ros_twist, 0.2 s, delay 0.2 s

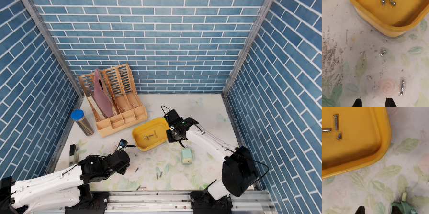R 289 -134 135, 33 7 -94, 23 -97 1, 30. L 167 132 121, 55 -19 -81, -34 -94 -2, 22. Camera -122 -51 901, 63 -1 -77, -1 -100 1

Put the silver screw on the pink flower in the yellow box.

right_twist: {linear: {x: -0.066, y: -0.071, z: 0.026}, angular: {x: 0.00, y: -0.06, z: -0.01}}
right_gripper: {position: 0.030}
left_twist: {linear: {x: -0.041, y: -0.061, z: -0.068}, angular: {x: 0.11, y: 0.25, z: -0.15}}
left_gripper: {position: 0.022}
